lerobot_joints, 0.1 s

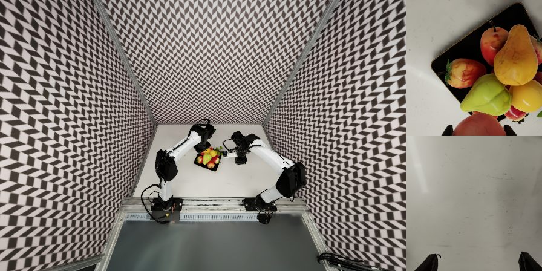R joints 27 89 77 -74 0 -60, 254 -176 150, 5 0 -100, 100 -6 5, 63. L joints -39 110 107 -79 -8 -74, 316 76 174, 16 1 -99, 56 -82 8, 40. Camera -118 59 882, 63 1 -78, 0 -100 -1
{"right_j1.pos": 26.7, "right_j2.pos": 89.1, "right_j3.pos": 77.0, "right_j4.pos": -74.1, "right_j5.pos": 0.1, "right_j6.pos": -60.2, "right_grip.pos": 68, "left_j1.pos": -38.6, "left_j2.pos": 110.2, "left_j3.pos": 106.6, "left_j4.pos": -79.2, "left_j5.pos": -7.6, "left_j6.pos": -73.8, "left_grip.pos": 43}

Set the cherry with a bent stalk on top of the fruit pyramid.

{"right_j1.pos": 22.7, "right_j2.pos": 83.3, "right_j3.pos": 73.0, "right_j4.pos": -73.9, "right_j5.pos": -0.4, "right_j6.pos": -62.7, "right_grip.pos": 67, "left_j1.pos": -41.7, "left_j2.pos": 114.9, "left_j3.pos": 114.6, "left_j4.pos": -83.0, "left_j5.pos": -9.4, "left_j6.pos": -79.2, "left_grip.pos": 40}
